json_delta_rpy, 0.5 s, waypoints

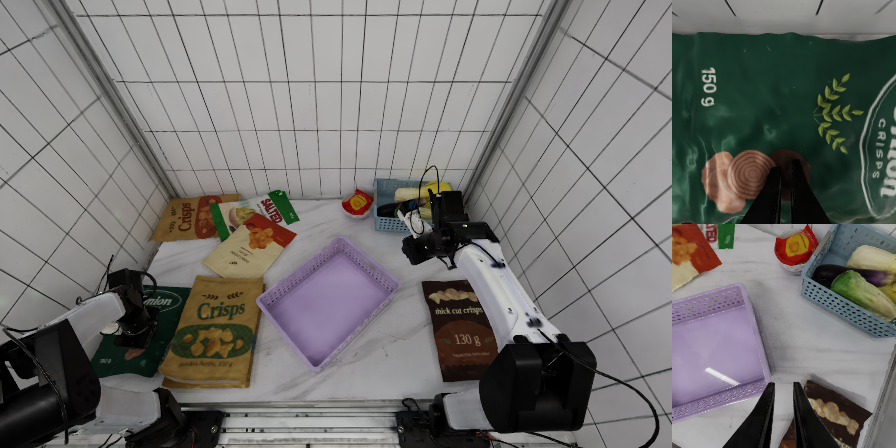R 376 -257 195, 49 24 -83, 43 -90 -1, 21. L 203 460 28, 0 32 -95, 100 0 0, 6. Camera -54 -65 801, 65 0 -76, 0 -100 0

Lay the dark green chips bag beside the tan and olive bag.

{"right": {"position": {"x": 0.2, "y": 0.5, "z": 0.3}, "rotation": {"roll": -0.2, "pitch": -0.4, "yaw": 0.2}}, "left": {"position": {"x": -0.9, "y": -1.5, "z": -2.0}, "rotation": {"roll": -0.2, "pitch": 0.4, "yaw": 0.0}, "grip": 0.05}}
